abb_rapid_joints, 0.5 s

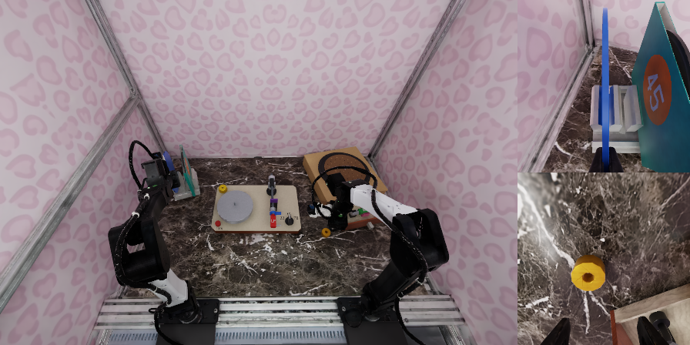R joints 13 97 67 -59 1 -64, 293 -237 77, 2 0 -100, 97 -23 1, 53. L joints 17 94 65 -7 -1 0, 459 444 185, 76 24 -60, 30 -95 0, 4. Camera -115 61 888, 65 0 -76, -1 -100 -1
T_ROB_R: MoveAbsJ [13.0,97.4,67.0,-58.7,0.6,-63.5], vmax, fine, tool0;
T_ROB_R: g_MoveTo 52.9;
T_ROB_L: MoveAbsJ [16.7,94.1,65.3,-7.3,-1.3,-0.3], vmax, fine, tool0;
T_ROB_L: g_MoveTo 3.8;

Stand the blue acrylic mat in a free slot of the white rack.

T_ROB_R: MoveAbsJ [1.5,101.7,76.7,-64.9,2.6,-86.6], vmax, fine, tool0;
T_ROB_R: g_MoveTo 47.8;
T_ROB_L: MoveAbsJ [16.6,96.9,64.6,-4.7,-1.4,-0.2], vmax, fine, tool0;
T_ROB_L: g_MoveTo 0.0;
